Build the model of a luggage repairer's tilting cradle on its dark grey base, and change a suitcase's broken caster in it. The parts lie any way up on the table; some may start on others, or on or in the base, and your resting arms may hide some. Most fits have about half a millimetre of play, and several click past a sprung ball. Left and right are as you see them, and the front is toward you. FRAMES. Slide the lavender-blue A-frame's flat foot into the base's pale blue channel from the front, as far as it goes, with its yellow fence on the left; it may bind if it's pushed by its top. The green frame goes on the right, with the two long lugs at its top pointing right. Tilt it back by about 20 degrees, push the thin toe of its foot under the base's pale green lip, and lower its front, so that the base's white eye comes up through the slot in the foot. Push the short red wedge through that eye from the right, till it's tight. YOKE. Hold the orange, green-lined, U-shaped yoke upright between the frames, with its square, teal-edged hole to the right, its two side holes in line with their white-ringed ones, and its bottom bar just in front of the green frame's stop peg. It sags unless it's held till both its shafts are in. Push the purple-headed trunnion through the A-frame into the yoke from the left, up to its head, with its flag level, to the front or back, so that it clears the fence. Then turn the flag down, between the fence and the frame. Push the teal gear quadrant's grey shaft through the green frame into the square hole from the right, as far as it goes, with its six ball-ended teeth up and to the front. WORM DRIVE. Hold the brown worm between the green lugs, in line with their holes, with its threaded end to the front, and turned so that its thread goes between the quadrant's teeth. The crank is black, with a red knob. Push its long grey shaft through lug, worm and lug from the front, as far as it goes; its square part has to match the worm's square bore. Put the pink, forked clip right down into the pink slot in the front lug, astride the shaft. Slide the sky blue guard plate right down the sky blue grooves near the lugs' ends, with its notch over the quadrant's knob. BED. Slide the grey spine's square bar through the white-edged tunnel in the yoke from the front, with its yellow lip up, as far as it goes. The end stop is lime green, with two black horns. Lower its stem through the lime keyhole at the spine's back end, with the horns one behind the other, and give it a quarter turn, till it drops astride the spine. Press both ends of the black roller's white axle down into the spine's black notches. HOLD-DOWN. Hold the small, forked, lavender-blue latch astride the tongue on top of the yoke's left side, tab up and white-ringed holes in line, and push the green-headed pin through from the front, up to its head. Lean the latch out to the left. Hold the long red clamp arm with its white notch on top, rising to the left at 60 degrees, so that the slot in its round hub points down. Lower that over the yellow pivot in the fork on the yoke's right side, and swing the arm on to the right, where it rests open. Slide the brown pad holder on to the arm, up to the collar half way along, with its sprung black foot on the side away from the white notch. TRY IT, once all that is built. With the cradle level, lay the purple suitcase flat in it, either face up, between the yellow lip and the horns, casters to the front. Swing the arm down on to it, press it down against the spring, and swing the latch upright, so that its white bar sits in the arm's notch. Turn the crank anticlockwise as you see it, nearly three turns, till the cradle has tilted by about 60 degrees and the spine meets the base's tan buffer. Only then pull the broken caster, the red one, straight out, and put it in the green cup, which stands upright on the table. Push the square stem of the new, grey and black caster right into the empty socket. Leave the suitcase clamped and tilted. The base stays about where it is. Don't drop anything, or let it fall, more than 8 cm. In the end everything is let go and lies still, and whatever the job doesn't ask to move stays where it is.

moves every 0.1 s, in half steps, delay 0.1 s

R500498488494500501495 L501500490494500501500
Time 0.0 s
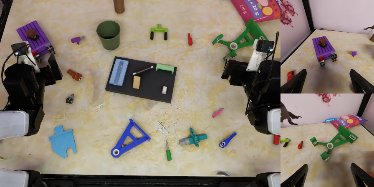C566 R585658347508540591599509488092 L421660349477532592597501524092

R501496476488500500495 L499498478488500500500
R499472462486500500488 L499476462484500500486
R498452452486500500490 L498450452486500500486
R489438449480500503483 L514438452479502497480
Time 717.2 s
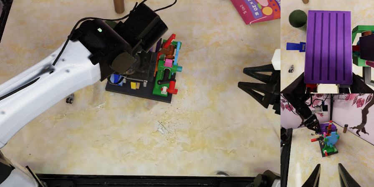C566 R563620311417529548550501586039 L499638327508588547598501481078

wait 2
L500504502
L502508502502498500490
L504512501
L504514501
L505512505
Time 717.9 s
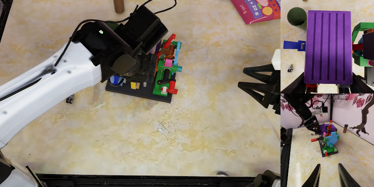C566 R563620311417529548550501586039 L499640326508588546598501481078

L505512507
L505508507
L505510507
L505510507
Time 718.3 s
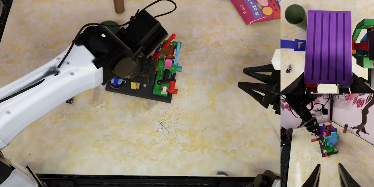C566 R563620311417529548550501586039 L499642326508588546598501481078

L503514506
L503514506
L503512506
L505510507506500497490
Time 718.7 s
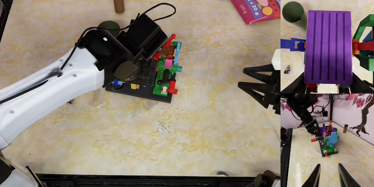C566 R563620311417529548550501586039 L499645326508589546598501481078

L505510507506500497490
L505510507506500497490
L505506505506500497490
L505506505506500497490
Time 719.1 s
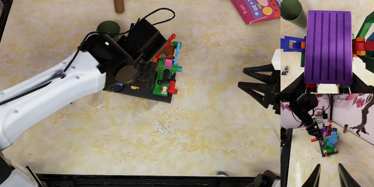C566 R563620311417529548550501586039 L499648326508589546598501481078

L505506505
L503506506
L503506506
L503504506
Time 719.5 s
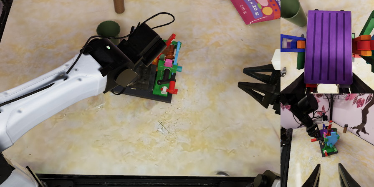C566 R563620311417529548550501586039 L499651325508589546598501481078

L503502506
L503500506
L502502504
L500506502502500500490
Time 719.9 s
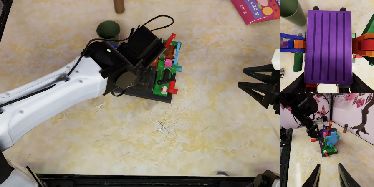C566 R563620311417529548550501586039 L499652326508588546598501481078

L500504502
L500504502
L500504502
L500504502
L500504502
L500504502
L500504502
L498504502
L498504502
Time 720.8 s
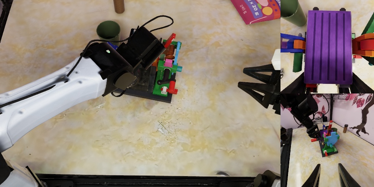C566 R563620311417529548550501586039 L499652326509588547598500481078

L498504502
L498504500
L498504500
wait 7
L498502500500500502514
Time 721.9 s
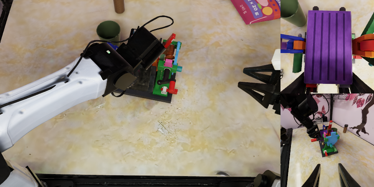C566 R563620311417529548550501586039 L499652326509588547598500481078

L498502500500500502511
L498502500500500502510
hold
hold
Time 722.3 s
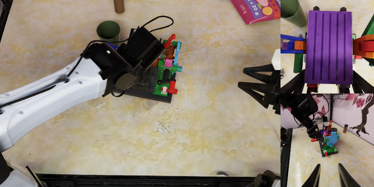C566 R563620311417529548550501586039 L499652326508588548598501481089

hold
L494490487496498502500
L487478475495498505500
L490452469498500502500
L496426470501500496500
L500424482505498491500
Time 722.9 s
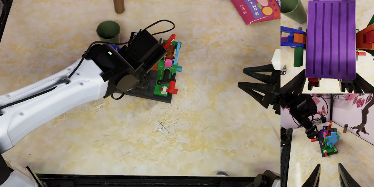C566 R563620311417529548550501586039 L498652323505589545598504480089

L499436490507498491500
L495458495503496494500
L497472494
L499472496
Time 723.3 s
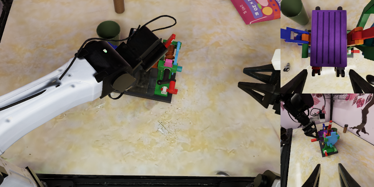C566 R563620311417529548550501586039 L498647321507589546598503480089

L502470500503498496500
L502474500503498496500
L500480500
L498488498
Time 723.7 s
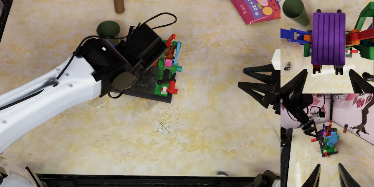C566 R563620311417529548550501586039 L498645321507588547598502481089

L500494500
hold
hold
hold
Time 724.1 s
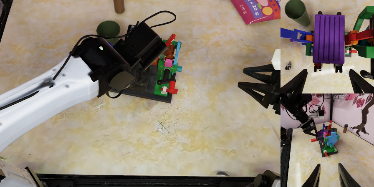C566 R563620311417529548550501586039 L498643321507588547598502482089

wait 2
L495490495500500502493
L489478489499500504493
L491448495507500509483
L494422503518502512487
L529402522545508522487
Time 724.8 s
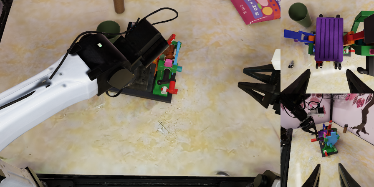C566 R563620311417529548550501586039 L498638321507587549598503481073

L557400539567512534493
L583406534576512539490
L592418528576510541493
L585440521565504534488
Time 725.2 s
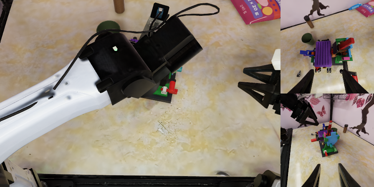C566 R563620311417529548550501586039 L510620323505568573596518477059

L577450516555502523491
L546490526536500515486
L523524535519498510490
L503544538507496509490
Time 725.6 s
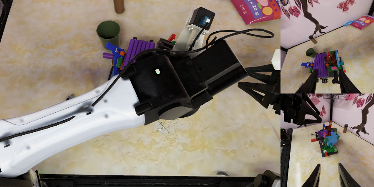C566 R563620311417529548550501586039 L522612324504549587592532478042

L496554535502496512495
L497544527501498510500
L500538518501498510500
L500532514501500508500
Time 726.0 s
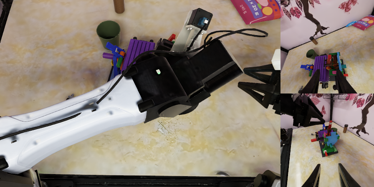C566 R563620311417529548550501586039 L521615327502547588592533480035

L500526514501498508500
L500528512499498508500
L500524512499498508500
L500524512499498508500
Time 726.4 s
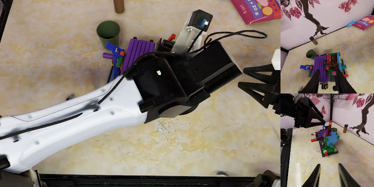C566 R563620311417529548550501586039 L521616328502546589592534480035

L499520508499500506500
L499514504
L500504500
hold
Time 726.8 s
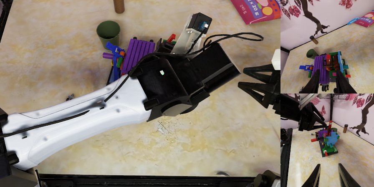C566 R563620311417529548550501586039 L521619329500547588591537481035

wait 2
L504502512
L507508521499500496500
L507508521
L509512521
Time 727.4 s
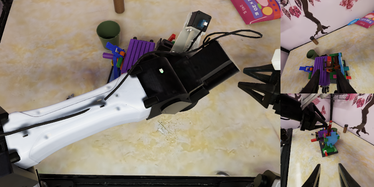C566 R563620311417529548550501586039 L521619331499546589591537482035

L510514517
L512514515
L510518515
L508522513
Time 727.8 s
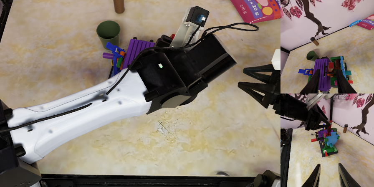C566 R563620311417529548550501586039 L521620334498545589592536483035

L508524513494504501500
L507522511494502501500
L509518505496504499500
L510510501496504499500
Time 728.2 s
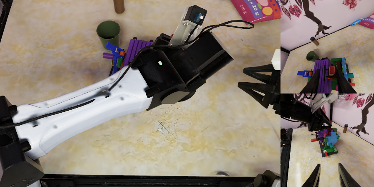C566 R563620311417529548550501586039 L520622336497545589591537484035

L510504499496504497500
L510504497496504497500
L510504497496504497500
L508504497
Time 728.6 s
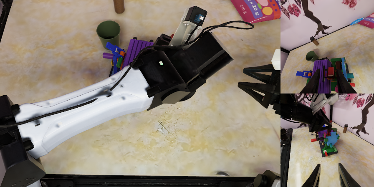C566 R563620311417529548550501586039 L520623337498546589591537483035

L506502499
L504500499
hold
hold
